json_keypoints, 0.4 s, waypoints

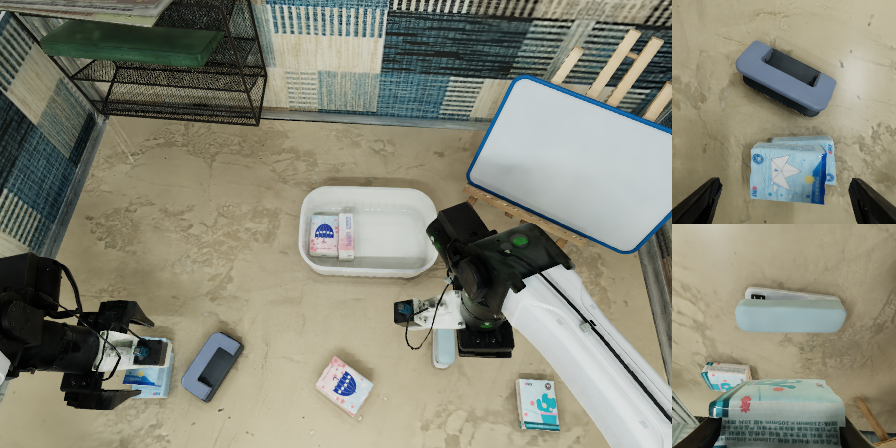R 293 -196 119, -3 -20 -98, 100 3 -4, 63. L 214 303 98, 7 -37 -93, -100 -2 -7, 91. Camera 145 -3 762, 42 4 -91, 8 -100 -1
{"right": {"points": [297.0, -172.3, 236.5, 251.7, -197.2, 120.4, 335.0, -194.3, 117.2]}, "left": {"points": [206.2, 347.9, 208.8, 159.1, 302.3, 94.0, 269.7, 304.7, 101.2]}}

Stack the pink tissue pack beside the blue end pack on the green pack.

{"right": {"points": [216.4, -209.4, 190.1, 203.2, -284.6, 95.0, 246.0, -282.3, 96.9]}, "left": {"points": [206.1, 347.8, 208.5, 158.6, 302.2, 93.7, 269.9, 304.7, 100.9]}}
